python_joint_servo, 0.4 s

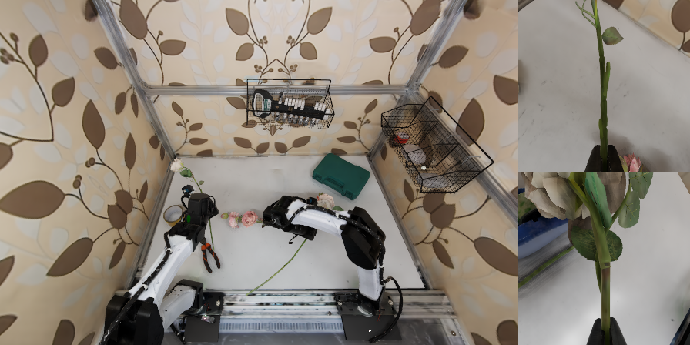R joints 53 115 86 -88 33 94, 237 -139 110, 22 -63 -75, -58 -70 41, 3. L joints -10 60 37 -18 -15 -36, 320 284 166, 78 9 -61, 37 -87 34, 2. Camera -126 65 905, 64 1 -77, 0 -100 -1
right.servo_j([0.929, 2.001, 1.499, -1.538, 0.580, 1.637])
right.gripper.move(0.003)
left.servo_j([-0.183, 1.039, 0.650, -0.314, -0.257, -0.634])
left.gripper.move(0.002)

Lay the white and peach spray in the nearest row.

right.servo_j([0.845, 2.026, 1.285, -1.624, 0.356, 2.031])
right.gripper.move(0.000)
left.gripper.move(0.000)
